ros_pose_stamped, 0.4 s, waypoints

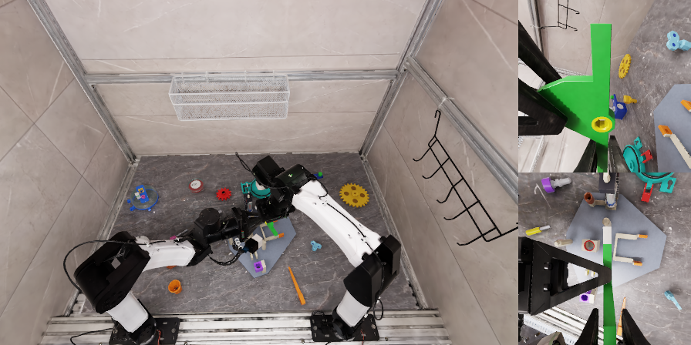R 278 -81 219, 17 19 -97, 38 -92 -11, 22. L 297 -55 174, 38 -92 -12, -32 -1 -95, 10. Camera -104 -50 896, 64 0 -77, -2 -100 -1
right_pose: {position: {x: 0.2776, y: -0.0815, z: 0.2194}, orientation: {x: -0.973, y: -0.189, z: -0.104, w: 0.077}}
right_gripper: {position: 0.0218}
left_pose: {position: {x: 0.2969, y: -0.0552, z: 0.1742}, orientation: {x: -0.255, y: 0.704, z: -0.662, w: 0.032}}
left_gripper: {position: 0.0095}

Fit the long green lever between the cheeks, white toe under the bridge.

right_pose: {position: {x: 0.2771, y: -0.0806, z: 0.2193}, orientation: {x: -0.973, y: -0.190, z: -0.104, w: 0.080}}
right_gripper: {position: 0.0000}
left_pose: {position: {x: 0.2970, y: -0.0552, z: 0.1742}, orientation: {x: -0.255, y: 0.704, z: -0.662, w: 0.033}}
left_gripper: {position: 0.0000}
